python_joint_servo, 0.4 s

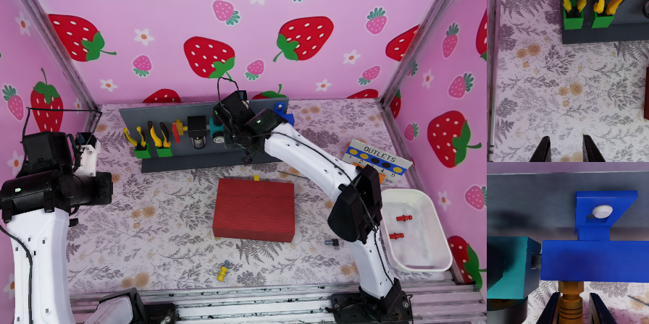R joints 43 125 122 -54 24 32, 450 15 193, 65 5 -76, 6 -100 -2, 28. L joints 14 64 77 -72 7 12, 252 344 263, 50 0 -87, -1 -100 -1, 27. Camera -90 42 874, 55 -4 -84, -5 -100 1
right.servo_j([0.753, 2.186, 2.127, -0.943, 0.418, 0.559])
right.gripper.move(0.028)
left.servo_j([0.236, 1.116, 1.336, -1.254, 0.119, 0.212])
left.gripper.move(0.027)

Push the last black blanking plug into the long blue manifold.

right.servo_j([0.774, 2.102, 2.058, -0.961, 0.416, 0.541])
